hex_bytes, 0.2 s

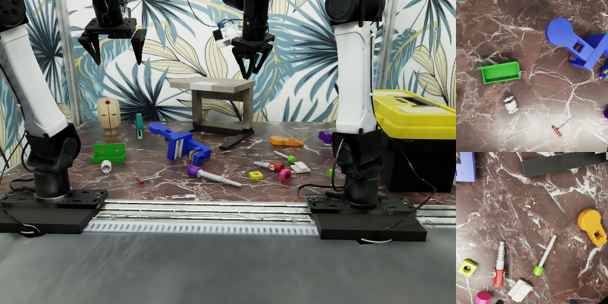R 58 109 951, -4 95 30, 59 -22 78, 40. L -262 75 904, 1 93 37, 100 0 -4, 95. Camera 354, 0 32 95, 100 0 0

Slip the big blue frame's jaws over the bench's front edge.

8BE7DE89583280763D936800800800800800800000
